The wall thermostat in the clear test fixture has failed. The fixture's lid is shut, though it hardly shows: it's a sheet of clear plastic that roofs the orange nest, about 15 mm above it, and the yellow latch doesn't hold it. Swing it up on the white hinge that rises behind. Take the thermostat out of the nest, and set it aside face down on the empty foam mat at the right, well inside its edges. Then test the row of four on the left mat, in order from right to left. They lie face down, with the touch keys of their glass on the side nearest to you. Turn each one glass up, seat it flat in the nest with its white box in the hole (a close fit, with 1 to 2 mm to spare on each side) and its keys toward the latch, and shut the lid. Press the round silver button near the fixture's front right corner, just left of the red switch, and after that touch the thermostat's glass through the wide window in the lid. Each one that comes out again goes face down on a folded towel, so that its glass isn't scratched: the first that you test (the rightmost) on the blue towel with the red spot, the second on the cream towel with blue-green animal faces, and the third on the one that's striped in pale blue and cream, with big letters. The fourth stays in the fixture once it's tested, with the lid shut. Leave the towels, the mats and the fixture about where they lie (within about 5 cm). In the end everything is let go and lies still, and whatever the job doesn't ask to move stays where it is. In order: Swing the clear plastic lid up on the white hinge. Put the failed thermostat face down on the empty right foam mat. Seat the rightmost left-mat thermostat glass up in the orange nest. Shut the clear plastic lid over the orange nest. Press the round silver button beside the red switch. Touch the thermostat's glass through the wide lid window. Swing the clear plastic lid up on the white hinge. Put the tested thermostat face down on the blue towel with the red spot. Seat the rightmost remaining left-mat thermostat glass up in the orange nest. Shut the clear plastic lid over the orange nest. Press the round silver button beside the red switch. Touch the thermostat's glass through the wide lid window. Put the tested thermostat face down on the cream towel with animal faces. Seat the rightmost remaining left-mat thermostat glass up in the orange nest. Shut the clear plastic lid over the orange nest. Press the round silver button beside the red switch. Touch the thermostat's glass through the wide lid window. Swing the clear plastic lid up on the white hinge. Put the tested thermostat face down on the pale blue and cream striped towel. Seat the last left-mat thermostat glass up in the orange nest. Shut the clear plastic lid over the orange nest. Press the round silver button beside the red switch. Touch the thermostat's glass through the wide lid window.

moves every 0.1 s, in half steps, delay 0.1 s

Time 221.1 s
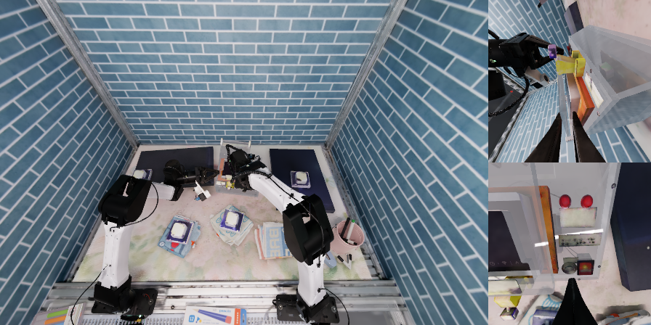C550 R507677365506589545599500485000 L474670375598501518492590542016

R496514507 L501510496
R496506505 L501506498
R497498503
R499496502
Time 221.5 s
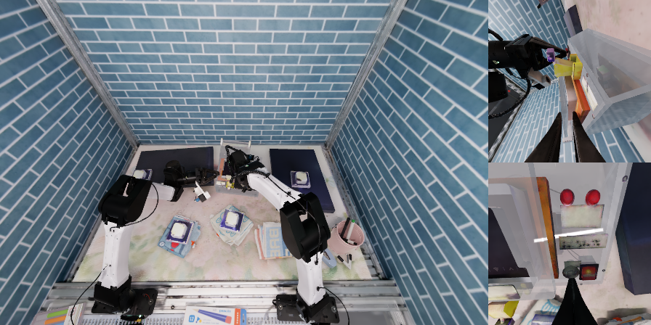C550 R506679366507589545599500485000 L474671375598502518491591540016

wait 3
R501502498
R501504498
R501510498497500497500
R501516498
R503524497495500496500
R506528496493500496500
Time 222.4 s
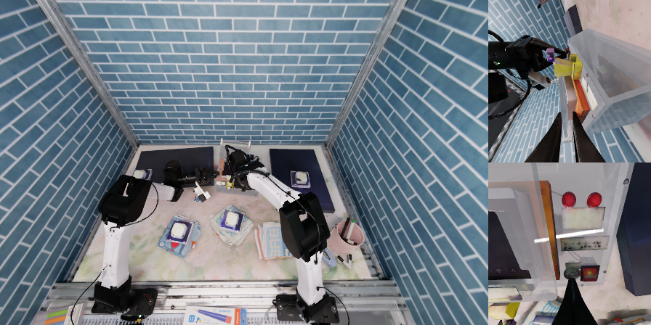C550 R506680366507589544599500485000 L474671375598502518491591540016

R509532492491500495500
R511538491489500494500
R511540491489502494500
R514546490488502492500
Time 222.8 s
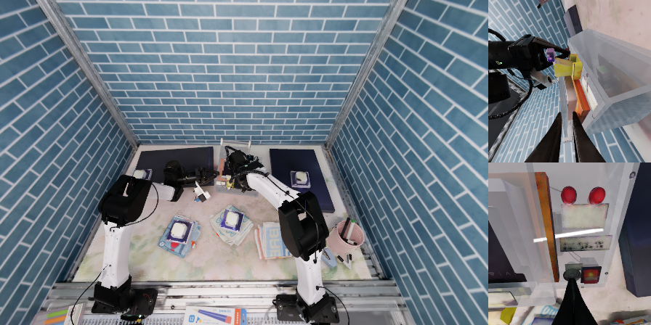C550 R506680366507590544599499485000 L474671375598502518491591540016

R517548487488502492500
R518554485486502491500
R519558485484502491500
R520562483484502491500
R523568482482502490500
R523568482482502490500
R523568482482502490500
R523568482482502490500
R523568482482502490500
R523568482482502490500
R523568482482502490500
R523568482482502490500
R523568482482502490500
R523568482482502490500
R523570482482502490500
R520550483486502491500
R518530483488502492500
R515492467489502494500
R510456449489502494500
R490428455496502494500
R468402469504502495500
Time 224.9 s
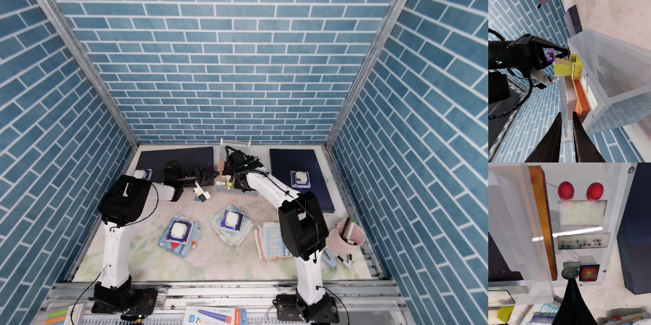C550 R507679363509591539599497484000 L474671375598502518491591540016

R441400500517500499500
R436418517520500498500
R445450526517502493500
R466486520509504490500
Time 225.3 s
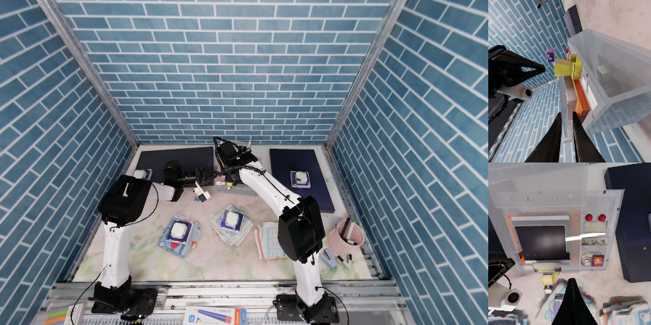C550 R495662367504586551599503487000 L474671375598502518491591540016

R465502522508504490500
R465500524508504490500
R467492525511504493500
R481506521506502494500
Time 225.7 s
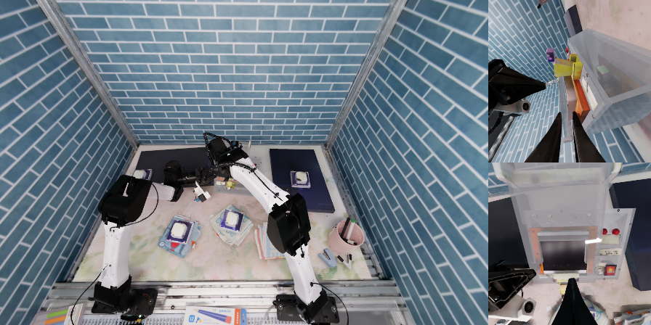C550 R488662373505583555599502487000 L474671375598502518491591540016

R498524514501502492500
R502524513500504494500
R506528515498502493500
R507524517
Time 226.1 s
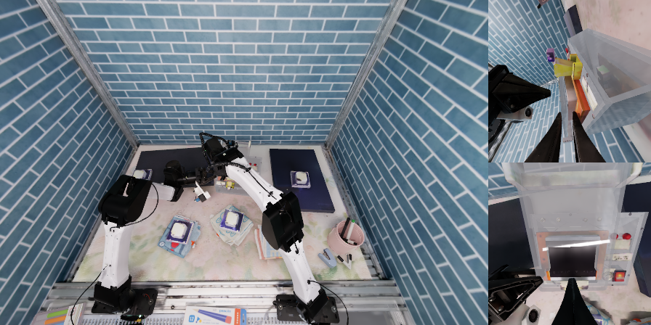C550 R487665374507584554599501487000 L474671375598502518491591540016

R506520519
R507516517
R506514515
R504516514501500498500
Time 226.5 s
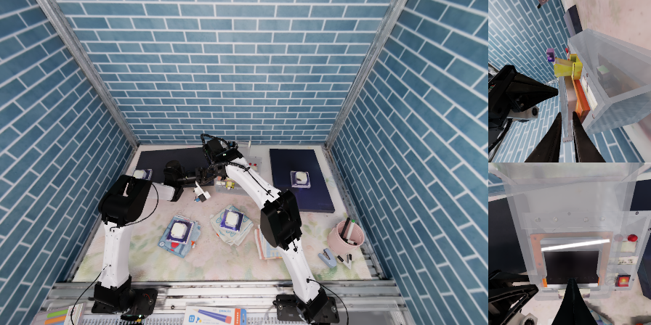C550 R487667376507584554599501486000 L474671375598502518491591540016

R502520513
R502522513
R501520511
R499514508
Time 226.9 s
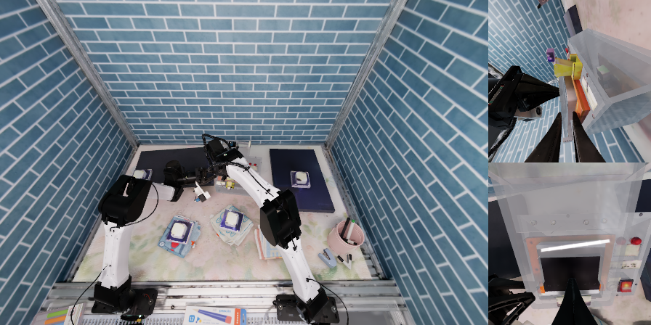C550 R488670378508584554599500485000 L474671375598502518491591540016

R498508506
R498506506
R499506504
R501506503
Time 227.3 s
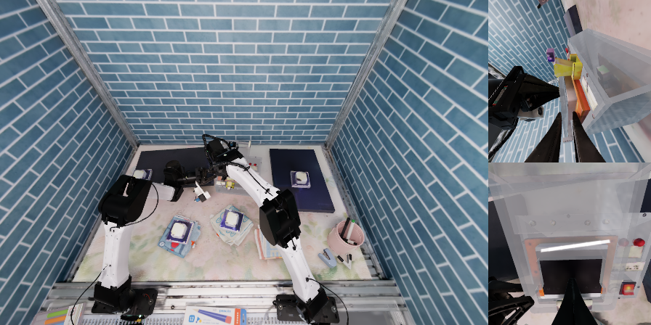C550 R488670378508584554599500485000 L474671375598502518491591540016

R501506503
R501506503
R499506502
R499506502
R499506502
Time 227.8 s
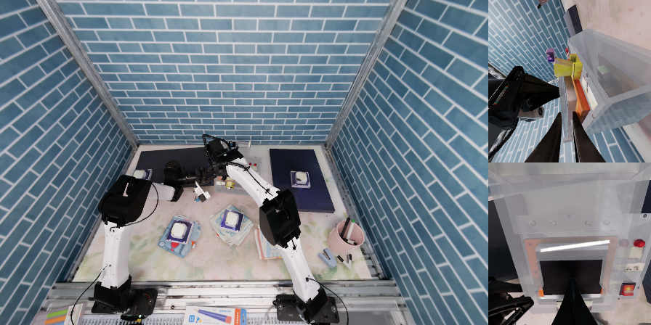C550 R488670378508584554599500486000 L474671375598502518491591540016

R499506502
R499506502
R499506502
R499504502
R499504502
R499486502
R498468499503502503500
R499442485505502504500
R499416470507502504500
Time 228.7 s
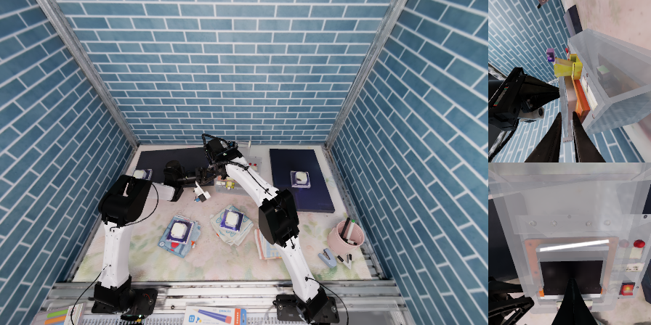C550 R487670379508584554599499486000 L474671375598502518491591540016

R502414467505502504500
R528412452508502502500
R550416436513502500500
R555422436513500500500
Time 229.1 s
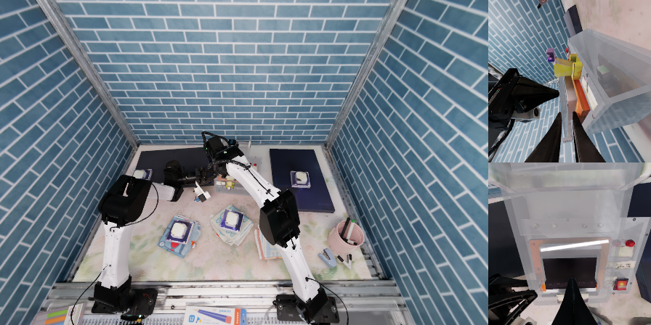C550 R491667374509585552599498486000 L474671375598502518491591540016

R558424445521500500500
R559440454525500502500
R572466446523502499500
R554462463521502500500
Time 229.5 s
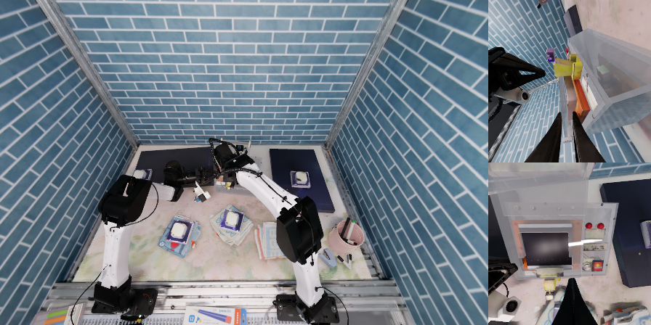C550 R500665364510583555599497487000 L474671375598502518491591540016

R547462465525502502500 L500486494492500498512
R543466459528502503500 L497472489484500497512
R550480443525502502500 L497460484480502496507
R542472455524502504500 L495436484468500494494
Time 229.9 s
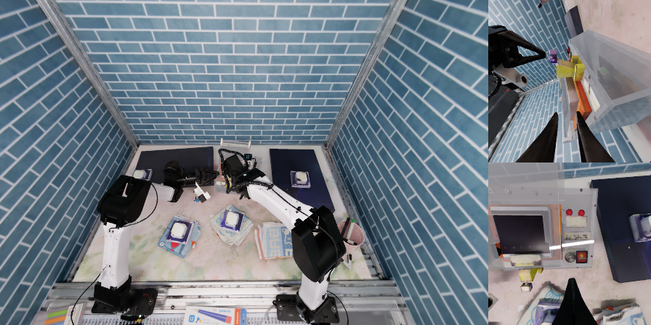C550 R508669356512580559599496486000 L474671373598503518491593535027

R528462471524500504500 L494406485461500490493
R516460484520500504500 L494400492472500489495
R510462489516500503500 L496372501477498486507
R507462492512502502500 L495352503478498482507
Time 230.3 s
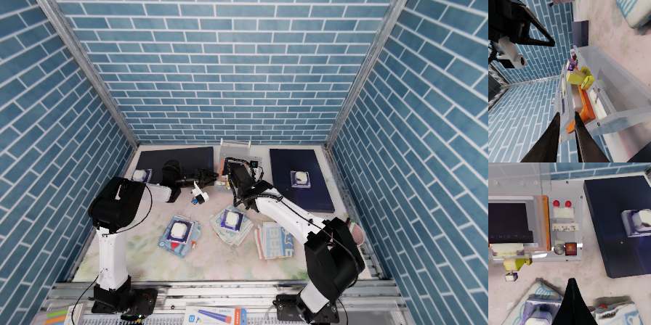C550 R510668354511576564599498486000 L474670370598508517491599508024

R508464490510502501500 L494356504488498484505
R508466488510502501540 L496338511489498482500
R508466488508500501540 L497354516506498483500
R506470489508500501540 L497334522500498481500
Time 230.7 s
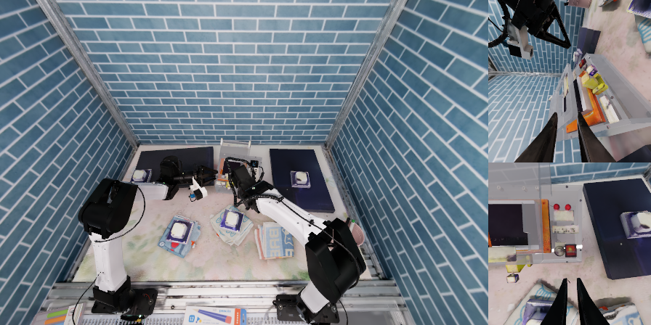C550 R511667354511575566599499485038 L474664369598510516493598484029

R502478492506500502540 L497342522513498481500
R500494494500500500540 L497346522525498483500
R499506496498500499528 L498354520535498484500
R501508498498500499512 L498358520538498485500
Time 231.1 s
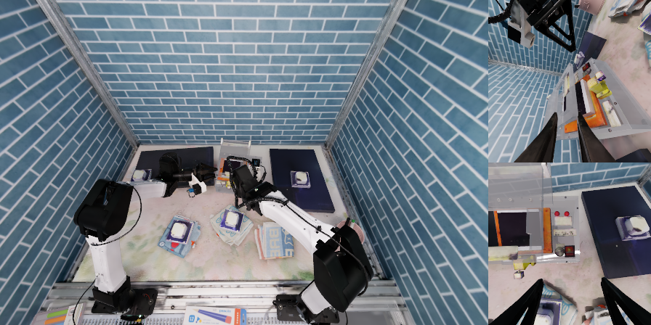C550 R511663353510573568599500485089 L474661369598511516494596471029

R501508498 L498332531525496483500
R501506498 L498332531527496481500
L498336527533496481500
L496350520539496483500
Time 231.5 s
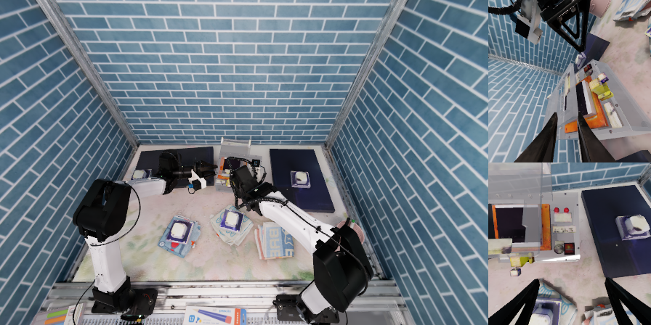C550 R511663353510573568599500485093 L474657371598511516495594465029

L498336527525496483500
L498340527526496483500
L496342524531496483500
L494358517537496485500
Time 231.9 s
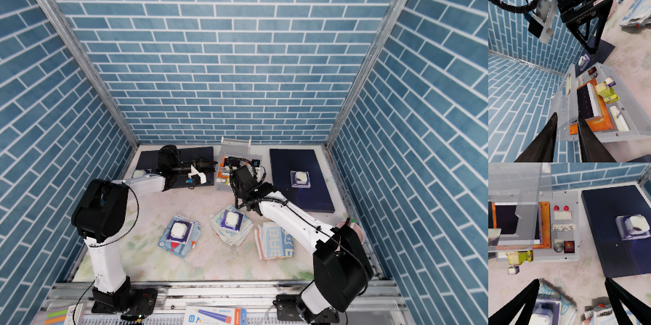C550 R511664353510573568599500485093 L474653373598510515497592460029

L493368515536496486500
L496346530522496484500
L496344530522494484500
L495348530528494484500
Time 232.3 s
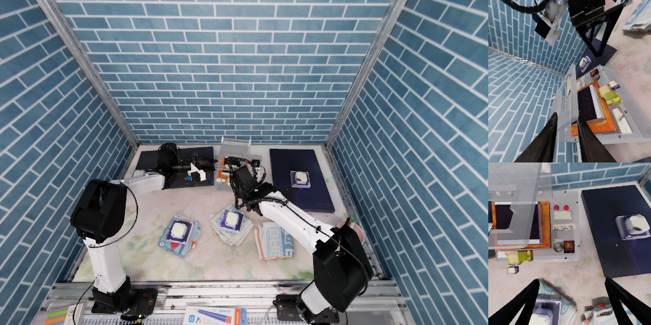C550 R512664353510573568599500485093 L475648374599509514498590456029

L494348532516494484500
L493362527516494484500
L493362527521494486500
R488498511 L493362535509494484500
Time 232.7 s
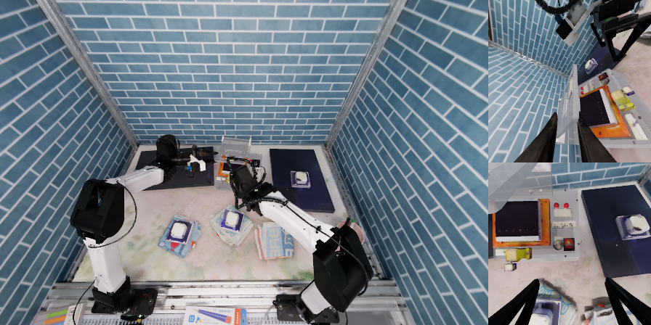C550 R512664353510573568599500485093 L476642377599508514500587451029

R478494522 L495348549495492484500
R479494520 L493354546503492484500
R483490520 L491386533506494487500
R471484531504500499500 L489410532499494489500
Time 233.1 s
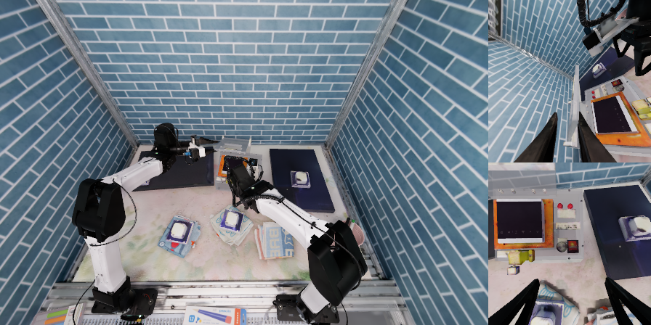C550 R509664355510574567599499486093 L477630381599506514503582443029

R454476552506502500500 L493406542494494487500
R438474568508502501500 L493390553492492487500
R438476568508502501500 L493390546494492487500
R443476566507504498500 L491396541497492489500
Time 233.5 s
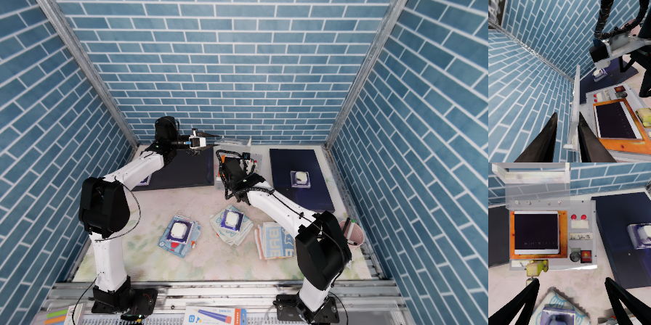C550 R500662364509571569599500487093 L478626386599506514505573432029

R443476566507504498500 L488402536500492487500
R459482548505504497500 L486414529506492489500
R467494542 L486424523509494490500
R474500540 L486430518513494492500
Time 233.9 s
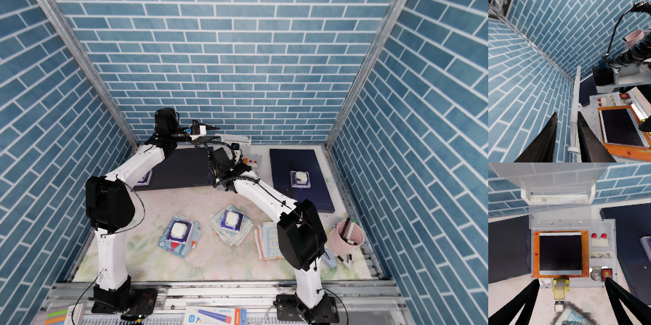C550 R492659372509569571599500487093 L479621389599506514507566425029

R474500542503504497500 L486430518518494491500
R485514533 L485432514520494492500
R497524522 L485432514524494491500
R500524521 L485432514524494491500
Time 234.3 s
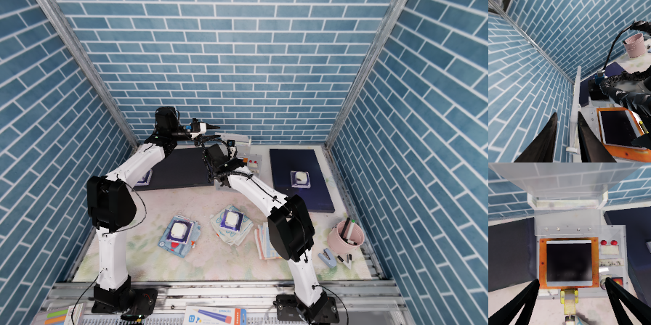C550 R489661377511569571599499486093 L479621390599506514507564423029

R500520521 L485432514526494492500
R501518521 L486436512526494492500
R503518522 L484446510523494493500
R505522523 L487462508521494494500
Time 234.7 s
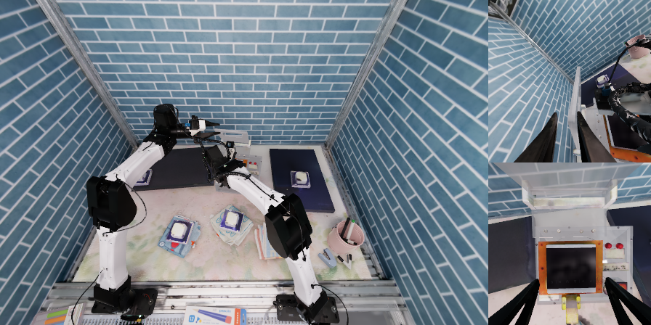C550 R488663378510569572599500486093 L479616390599503514508567426029

R508528521 L487472506516494497520
R508528520 L487480506511494499520
R510522516 L494488500504498499510
R510518514 L508494488
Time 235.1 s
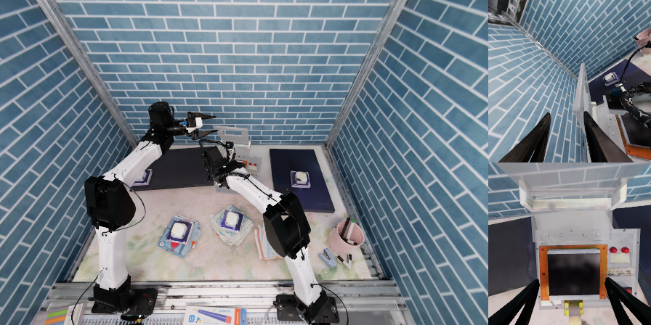C550 R487665379510568572599500486093 L476614393598501519512571430048

R511514512 L511494487
R511514512 L510494489
R511514512 L508494490
R511514512 L505494491
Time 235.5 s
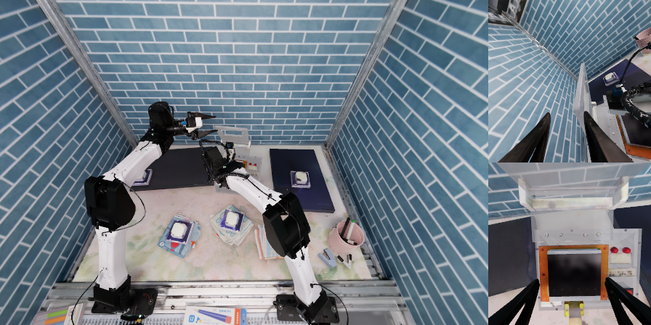C550 R487665380510568573599500486093 L476614393598501519512571430048

R510512509 L505494491
R506510506 L505494491
R503504503 L505494491
L505494491
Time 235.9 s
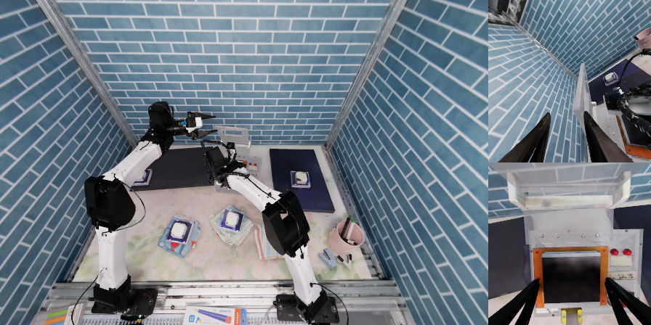C550 R488667381511568572599499486093 L476613393598501518512571431048

L502500494
L500508500
L499514504
L499514504
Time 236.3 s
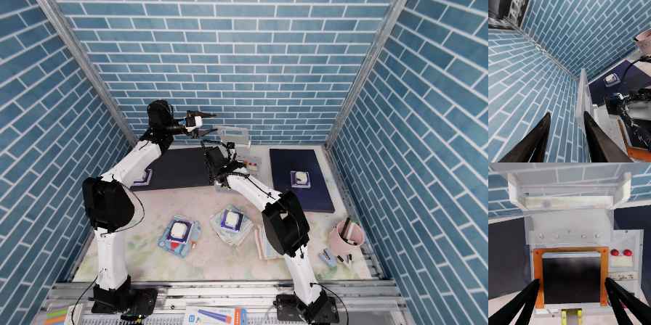C550 R488667381511568572599499486093 L476611391598500518512572432048

L499514504
L499514504
L499514504
L498514506
L498514506
L501512504
L501512504
L501512504
L501512504
L501512504
L501512504
L501510504
L501510503
L501510503
L499506502
hold
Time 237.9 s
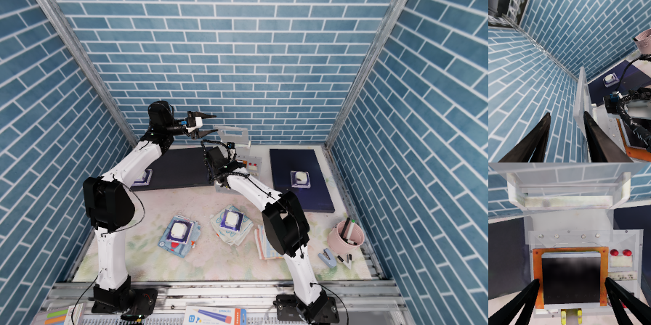C550 R488667381511568572599499486093 L477613392598501518512571431048

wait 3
R500502500
hold
R500508500498500499500
R499512502
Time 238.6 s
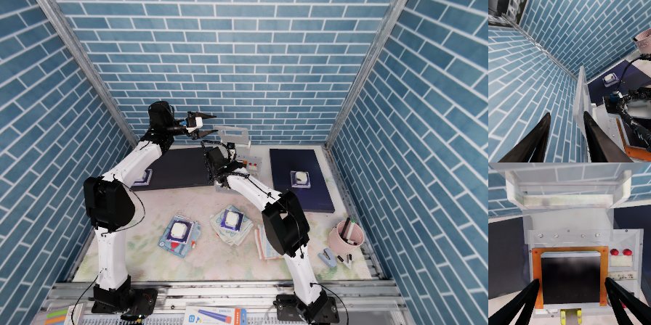C550 R488667381511568572599499486093 L477613392598501518512571431048

R499518502496500499500
R499524502
R497526501
R497526501495500496500
R497526503
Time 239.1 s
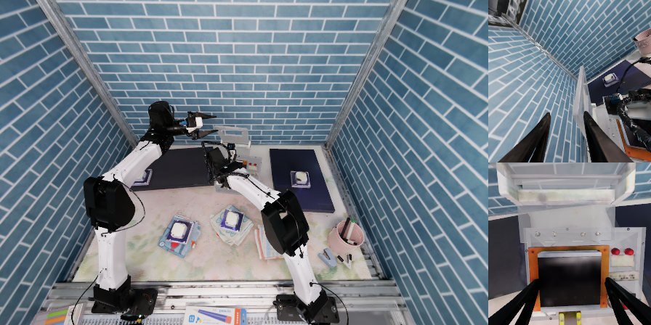C550 R489670381512569571599497485093 L477613392598501518512571431048

R497524503
R497522503496500499500
R497520503
R500500500500500500500
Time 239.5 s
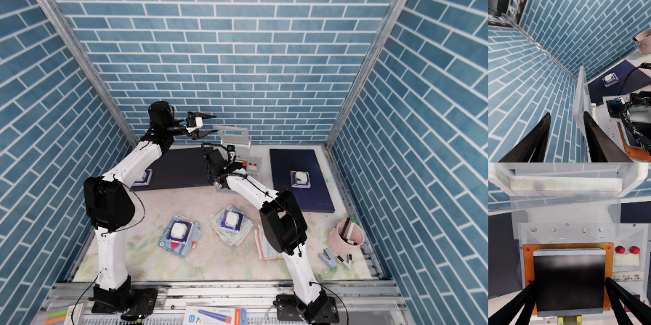C550 R489672381513570570599496485093 L477613392598501518512571431048

hold
R501500498
R501498498
R501496496
R501498496
R501498496500500500460
R501496496500500500460
R504496495500500500460
R504496495500500500460
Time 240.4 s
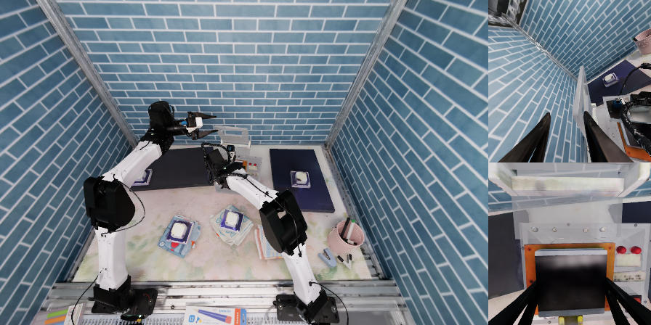C550 R488672381512570570599497486087 L477613392598501518512571431048

R504498495498500499460
R504498495
R503498497
R500486500501500503490 L491500501
R497472503507500504490 L482502503
R495458503508500507490 L458504505
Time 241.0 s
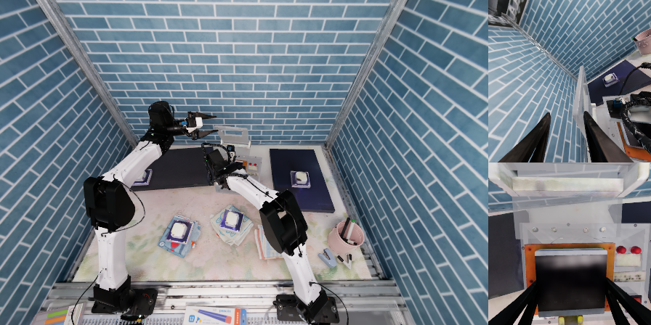C550 R488672381512570571599497486087 L476613392598501518512571430048

R492444504511500510490 L434504510
R492436499511500510490 L426504508495500496524
R491426495511500510490 L431500499489500494524
R490416492511500510490 L454500485473498491513
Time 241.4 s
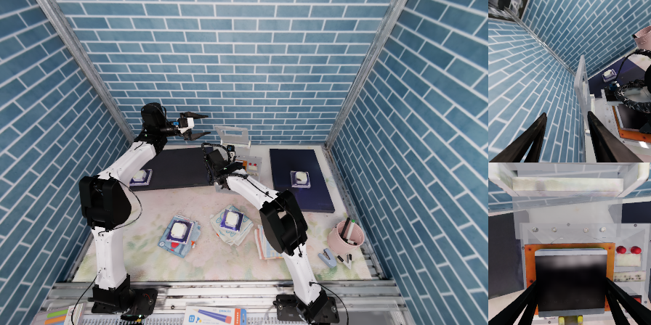C550 R488672381512570571599497486087 L465619396598502521514567427071

R493406489511502510490 L470486476464498486500
R492388480511502510490 L480470466461496483500
R490366472511502510490 L478456463462494481500
R489352463514500515490 L476452463462492481500
